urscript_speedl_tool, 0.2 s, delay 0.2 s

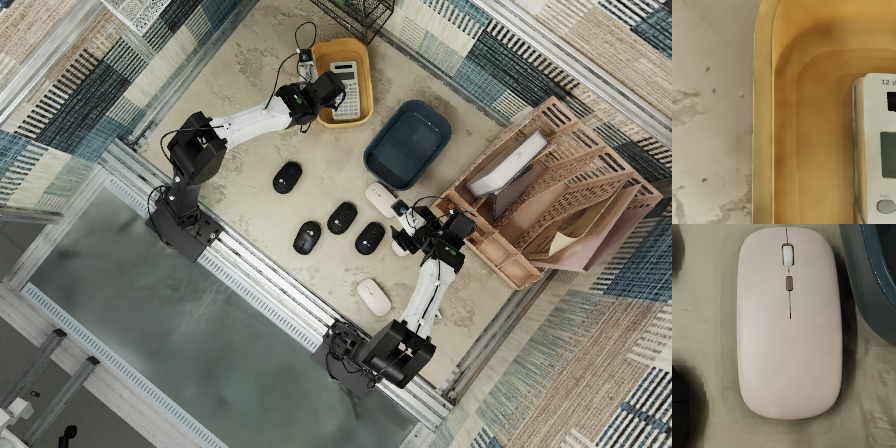R 159 1103 75, -39 79 48, 73 -5 68, 70. L -78 1119 441, 5 79 61, 99 -11 6, 66. Camera 1187, -2 100 6, 100 2 0

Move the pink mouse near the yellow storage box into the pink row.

speedl(in_tool([0.000, 0.000, 0.000, 0.00, 0.00, 0.00]), a=5) # right
rq_move(66) # right
speedl(in_tool([0.002, 0.001, 0.003, 0.02, 0.00, 0.00]), a=5) # left
rq_move(78) # left
